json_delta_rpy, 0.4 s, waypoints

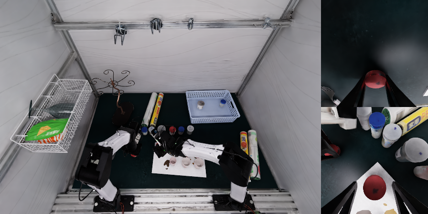R 287 69 55, 41 37 -83, 68 -74 0, 74. L 264 230 13, 0 0 -100, -27 -96 0, 42. Camera -83 62 905, 62 0 -78, -1 -100 -1

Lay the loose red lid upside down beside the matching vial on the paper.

{"right": {"position": {"x": -1.0, "y": -1.5, "z": 25.5}, "grip": 0.80}, "left": {"position": {"x": -2.2, "y": -0.5, "z": 38.9}, "rotation": {"roll": 0.0, "pitch": 0.2, "yaw": 0.0}, "grip": 0.36}}
